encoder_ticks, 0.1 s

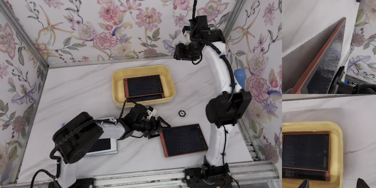R joints 5 120 133 -71 -11 7, 498 -239 261, 51 21 -83, 5 -97 -22, 49. L joints -52 117 56 28 39 -75, 215 -137 54, -9 -90 -43, 7 -44 90, 76. Camera -84 -14 847, 55 -3 -84, -8 -100 -2
2100,3411,3560,1242,1926,2126,49,1462,3383,2680,2370,2494,1200,76

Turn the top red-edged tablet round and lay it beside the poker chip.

2100,3411,3560,1242,1926,2126,50,1418,3358,2736,2222,2364,1208,77
